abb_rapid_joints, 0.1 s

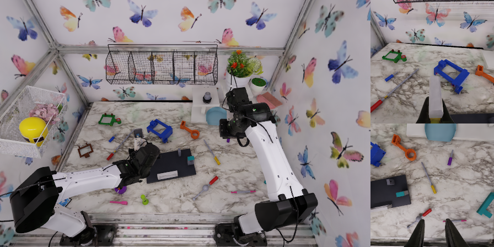R joints 12 85 100 -80 5 11, 310 -251 297, 42 2 -91, 1 -100 -1, 26. L joints -52 87 48 3 -58 -31, 335 108 193, 93 18 -31, 18 -98 -2, 10. Camera -125 -75 881, 63 -1 -77, 0 -100 1
T_ROB_R: MoveAbsJ [12.5,84.8,99.6,-80.4,5.0,10.9], vmax, fine, tool0;
T_ROB_R: g_MoveTo 26.3;
T_ROB_L: MoveAbsJ [-51.6,86.9,47.7,3.4,-57.5,-30.5], vmax, fine, tool0;
T_ROB_L: g_MoveTo 10.3;

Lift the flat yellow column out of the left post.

T_ROB_R: g_MoveTo 25.3;
T_ROB_L: MoveAbsJ [-51.6,84.8,48.7,5.4,-60.5,-29.0], vmax, fine, tool0;
T_ROB_L: g_MoveTo 0.0;
